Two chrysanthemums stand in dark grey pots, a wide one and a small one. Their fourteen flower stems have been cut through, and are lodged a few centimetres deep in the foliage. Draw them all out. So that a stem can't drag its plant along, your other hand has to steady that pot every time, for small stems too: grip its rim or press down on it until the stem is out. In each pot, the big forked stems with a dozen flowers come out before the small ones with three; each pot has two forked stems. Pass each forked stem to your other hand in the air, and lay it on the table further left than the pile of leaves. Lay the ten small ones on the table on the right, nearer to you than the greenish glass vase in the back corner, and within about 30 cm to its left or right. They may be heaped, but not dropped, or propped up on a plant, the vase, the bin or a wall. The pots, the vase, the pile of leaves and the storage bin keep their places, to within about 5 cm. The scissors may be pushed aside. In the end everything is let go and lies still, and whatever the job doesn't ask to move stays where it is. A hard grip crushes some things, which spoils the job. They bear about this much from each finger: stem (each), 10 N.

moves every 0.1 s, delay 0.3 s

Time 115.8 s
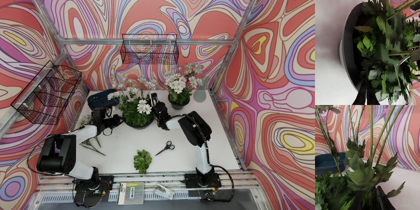C550 R487675410448509585585511551018 L449692378561554557567426498005

L499514493494499501500
L498517491491499501500
L498519490489499501500
L498522488488499501500
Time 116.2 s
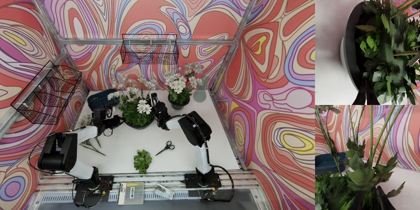C550 R487675410448509585585511551018 L449693379562553558567426496005

L498522488487499502500
R500499500500501500490 L497522487488499502500
R500499500500501500490 L497522487488498502500
L496522487488498502500
L496522487488498502500
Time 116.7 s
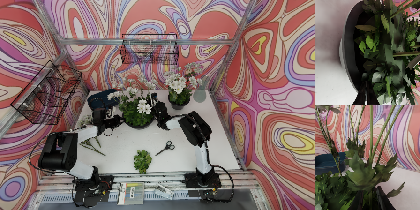C550 R487675410448509585585511551014 L450693379562553557567426496005

L496522487488498502500
L497522487489498502500
L496522487489498502500
L496522487489498502500
L496522487489498502500
L496522487489498502500
L496522487489498502500
L496522487489498502500
L496522487489498502500
L496522487489498502500
R501494500 L496522487489498502500
R501488500 L496522487489498502500
R503471501 L496522487489498502500
R504455500 L496522487489498502500
R504450499 L497522487489498502500
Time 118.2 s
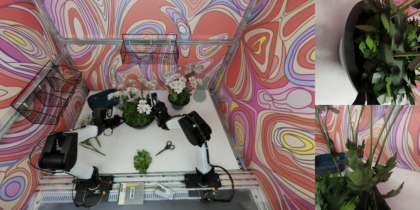C550 R487675410449510585586511550006 L450693379562553557567426497005

R504453498503499502500 L496522487489498502500
R504472498 L496522487489498502500
R503490498 L496522487489498502500
R501497497 L496522487489498502500
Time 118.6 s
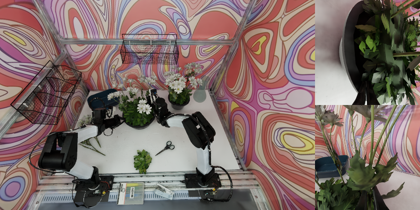C550 R487666410449510585586511550006 L450693379562553557567426497005

R500494496 L496522487489498502500
R500492496 L496522487489498502500
R500491497 L496522487489498502500
R501492497 L496522487489498502500
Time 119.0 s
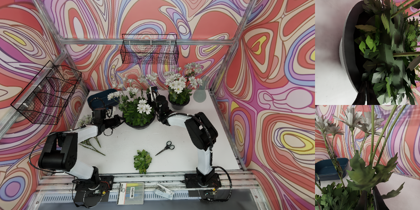C550 R488663411449511585586511550006 L450693379562553557567426497005

R501494498 L496522487489498502500
R501498499 L496522487489498502500
L497522487489498502500
R501503500 L496522487489498502500
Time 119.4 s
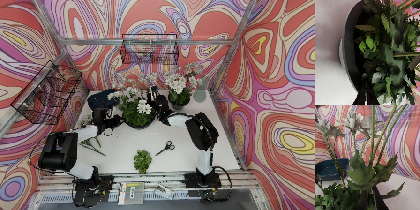C550 R488661410449510585586511550006 L450693379562553557567426497005

R500503499 L496522487489498502500
R500502499 L496522487489498502500
L497522487489498502500
L497522487489498502500
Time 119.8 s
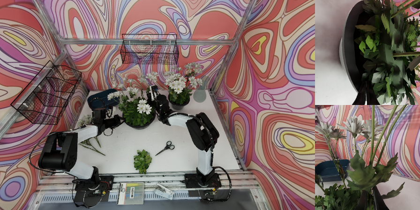C550 R488661410448509585585511551006 L450693379562553557567426497005

L496522487489498502500
L496522487489498502500
L497522487489498502500
L497522487489498502500
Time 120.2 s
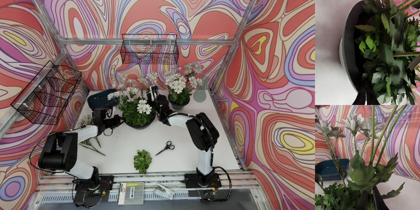C550 R488661410448509585585511551006 L450693379562553557567426497005

L496522487489498502500
R510504491498498492500 L496522487489498502500
R520507482497495485500 L496522487489498502500
R528510474495493479500 L496522487489498502500
R530511472495492476500 L496522487489498502500
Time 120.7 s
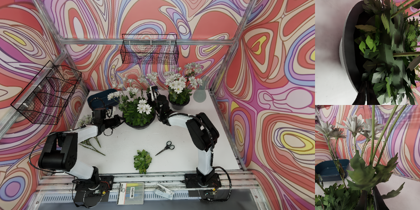C550 R488661410448509585585511551006 L450693379562553557567426497005

R528520470492491474500 L496522487489498502500
R526531467489490473500 L496522487489498502500
R525541466485491473500 L496522487489498502500
R525546465482493473500 L496522487489498502500
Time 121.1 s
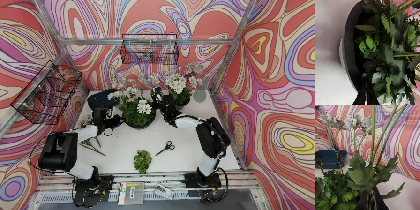C550 R499659402447520582583495555006 L450693379562553557567426497005

R517538474484495480500 L496522487489498502500
R517541474482498482500 L497522487489498502500
R520544472479500483500 L497522487489498502500
R524546470476504483500 L496522487489498502500
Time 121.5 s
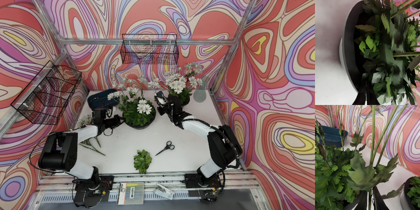C550 R506665394448537577578483561006 L450693379562553557567426497005

R527544468474507483500 L496522487489498502500
R530541470473511485500 L497522487489498502500
R531537472473514487500 L496522487489498502500
R531528475475516490500 L496522487489498502500
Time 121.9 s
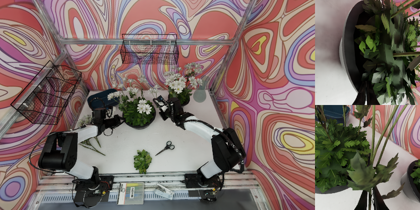C550 R511674387454556569575482564006 L450693379562553557567426497005

R530524476476518492500 L497522487489498502500
R531523476476519493500 L496522487489498502500
R531523476476520493500 L496522487489498502500
R532523476475521493500 L497522487489498502500
